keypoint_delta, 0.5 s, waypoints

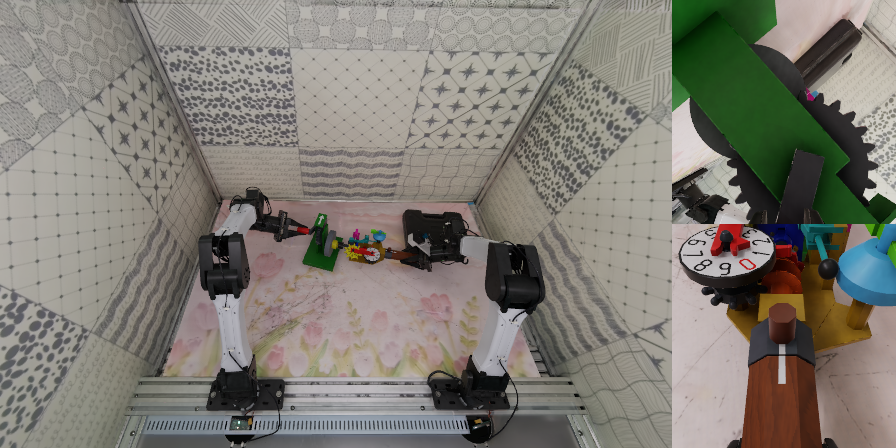R 258 819 526, -87 46 18, 20 1 98, 32. L -104 740 582, 91 40 11, 20 -66 72, 20. Camera 888, 1 77 64, 100 -2 0

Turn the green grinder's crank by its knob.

R500500500506500531493500468 L510494532498502491507478522
